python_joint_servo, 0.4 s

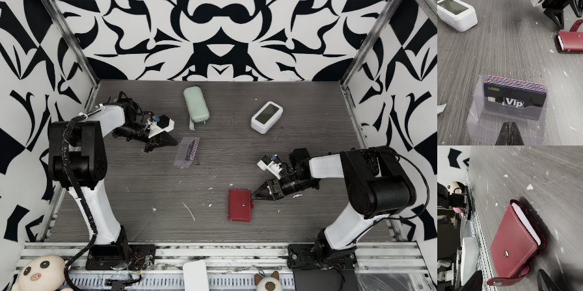R joints 9 100 35 -28 -64 -19, 185 -119 42, -17 88 -44, 35 -36 -86, 49. L joints 3 116 78 -55 59 95, 359 166 98, -2 -86 -50, -100 2 2, 0. Camera -93 18 839, 51 -1 -86, 0 -100 1
right.servo_j([0.157, 1.746, 0.604, -0.487, -1.110, -0.339])
right.gripper.move(0.049)
left.servo_j([0.057, 2.028, 1.364, -0.954, 1.031, 1.653])
left.gripper.move(0.000)

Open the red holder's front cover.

right.servo_j([0.143, 1.853, 0.647, -0.528, -1.173, -0.158])
right.gripper.move(0.050)
